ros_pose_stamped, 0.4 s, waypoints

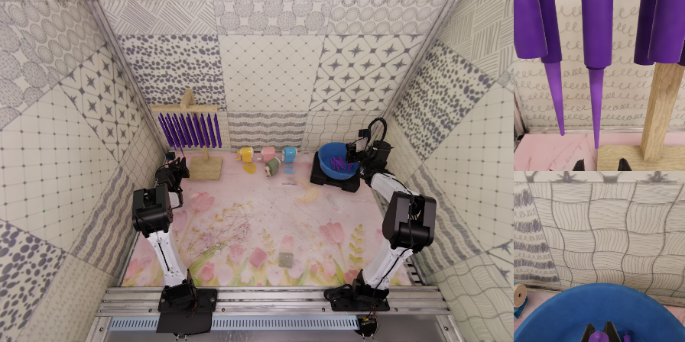R 564 -359 226, 95 17 -26, 18 -98 -1, 8. L 559 418 142, 100 -2 -3, -2 -100 1, 22. Camera -119 61 881, 63 0 -77, 0 -100 0
right_pose: {position: {x: 0.5643, y: -0.3587, z: 0.2259}, orientation: {x: -0.791, y: -0.067, z: -0.605, w: 0.057}}
right_gripper: {position: 0.0081}
left_pose: {position: {x: 0.5594, y: 0.4184, z: 0.1417}, orientation: {x: 0.716, y: -0.005, z: 0.698, w: 0.010}}
left_gripper: {position: 0.0217}

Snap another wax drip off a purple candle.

right_pose: {position: {x: 0.5685, y: -0.3574, z: 0.2066}, orientation: {x: -0.813, y: -0.070, z: -0.576, w: 0.054}}
right_gripper: {position: 0.0000}
left_pose: {position: {x: 0.5777, y: 0.4213, z: 0.1417}, orientation: {x: 0.713, y: -0.004, z: 0.701, w: 0.007}}
left_gripper: {position: 0.0220}
